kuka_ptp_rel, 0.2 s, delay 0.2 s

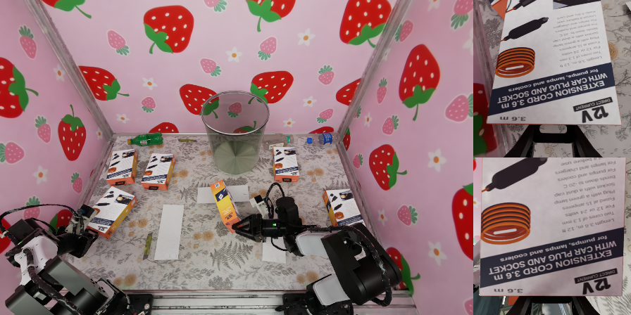R joints 22 85 19 35 -59 58, 210 -64 109, 9 96 -26, 5 -27 -96, 38. L joints 55 67 36 -41 31 74, 200 437 92, 58 -8 -81, -36 -92 -16, 38. Camera -116 -57 885, 63 0 -77, -1 -100 0

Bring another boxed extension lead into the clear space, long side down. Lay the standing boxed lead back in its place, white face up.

R: PTP_REL {A1 1.38, A2 1.85, A3 -0.03, A4 0.68, A5 -0.07, A6 0.60}
R: GRIP(25.6)
L: PTP_REL {A1 1.68, A2 1.68, A3 -0.14, A4 0.52, A5 0.24, A6 -0.37}
L: GRIP(25.4)
